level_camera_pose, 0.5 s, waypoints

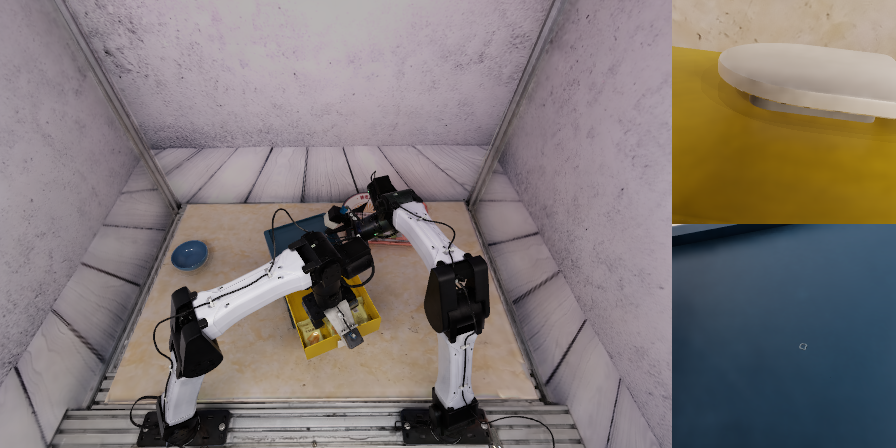R -17 657 502, -85 51 -9, -12 -4 99, 86. L -13 701 324, 9 100 -2, -87 7 -49, 56. Camera 892, -1 75 66, 100 1 0
R496664375415551491488496599086 L497675331509600498413507451056

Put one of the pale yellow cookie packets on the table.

R498672375418557489490504599086 L497681330502600494413499451055
